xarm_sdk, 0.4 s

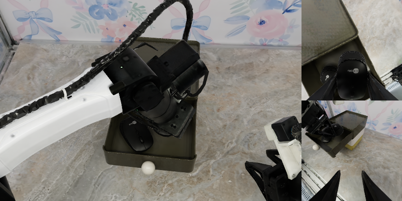R 159 -184 251, 70 44 -57, 53 -85 0, 49. L 265 -12 234, 39 -23 -89, -52 -85 -1, 59. Camera -111 11 778, 61 3 -79, 4 -100 -1
right.set_servo_cartesian([159.1, -184.4, 250.9, 180.0, -55.5, 32.2])
right.set_gripper_position(456)
left.set_servo_cartesian([265.0, -12.0, 234.3, -179.4, -26.7, -31.7])
left.set_gripper_position(541)

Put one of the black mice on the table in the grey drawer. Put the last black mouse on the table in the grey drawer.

right.set_servo_cartesian([161.0, -143.9, 241.7, 180.4, -52.0, 32.7])
right.set_gripper_position(445)
left.set_servo_cartesian([268.4, -11.9, 222.8, -179.6, -26.6, -31.7])
left.set_gripper_position(495)
